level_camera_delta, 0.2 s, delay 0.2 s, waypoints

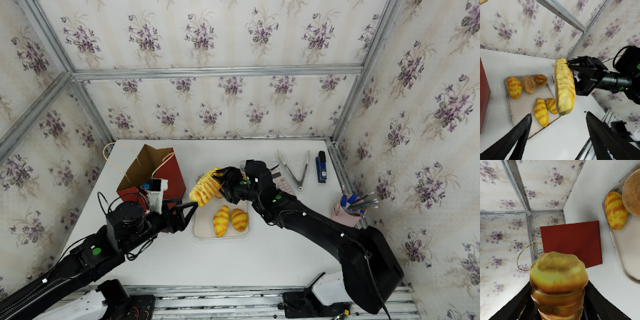R -81 614 449, -81 29 51, 23 96 -17, 56. L -161 601 355, 63 29 72, 75 -48 -46, 74. Camera 862, 0 75 66, 100 0 0

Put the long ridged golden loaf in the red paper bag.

R500500500500500501484 L501494501502499497500
